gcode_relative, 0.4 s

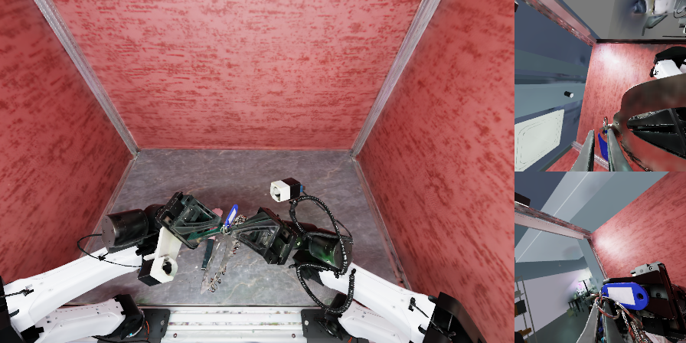R 99 -29 451, -19 80 57, 78 47 -41, 2. L 105 6 464, -31 -82 48, -21 -43 -88, 12. Camera -53 -61 798, 64 -1 -77, 0 -100 1

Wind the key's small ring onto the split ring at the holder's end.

T1 G91 G1 X2.6 Y3.1 Z-2.3 A-0.8 B0.4 C0.0 S0.0
T2 G91 G1 X7.4 Y15.2 Z-9.3 A4.0 B4.8 C0.3 S12.0
